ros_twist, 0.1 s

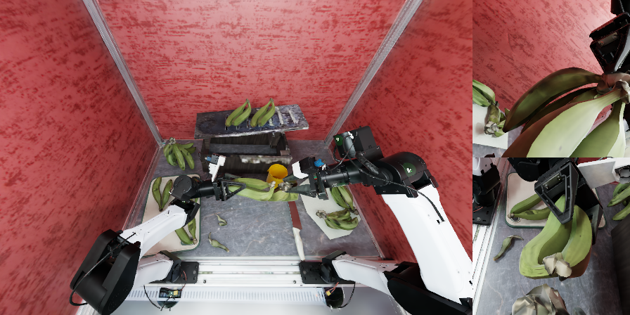R 182 -95 392, 9 83 -55, 98 2 19, 26. L 233 35 311, 8 -98 16, -74 5 67, 61. Camera -51 59 797, 63 -1 -77, 0 -100 1

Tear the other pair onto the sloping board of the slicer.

right_twist: {linear: {x: 0.000, y: 0.000, z: 0.000}, angular: {x: 0.00, y: 0.00, z: 0.00}}
right_gripper: {position: 0.016}
left_twist: {linear: {x: 0.000, y: 0.036, z: 0.021}, angular: {x: 0.00, y: -0.01, z: 0.04}}
left_gripper: {position: 0.050}
